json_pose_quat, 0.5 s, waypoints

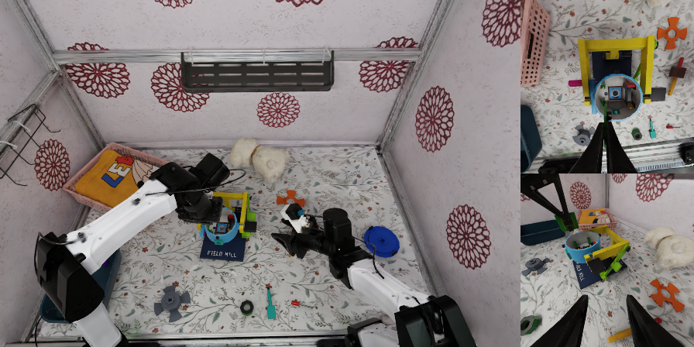R 289 -119 155, 53 76 -38, 83 -56 1, 50. L 304 84 202, 29 -5 -95, -14 -99 1, 2. Camera -136 -55 900, 65 -1 -76, -2 -100 0
{"right": {"position": [0.289, -0.119, 0.155], "rotation": [0.258, -0.732, -0.389, -0.496], "gripper": 0.050}, "left": {"position": [0.304, 0.084, 0.202], "rotation": [0.014, 0.986, -0.069, 0.150], "gripper": 0.002}}

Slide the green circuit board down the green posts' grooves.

{"right": {"position": [0.289, -0.119, 0.156], "rotation": [0.259, -0.732, -0.387, -0.497]}, "left": {"position": [0.328, 0.084, 0.194], "rotation": [0.028, 0.985, -0.062, 0.161], "gripper": 0.000}}
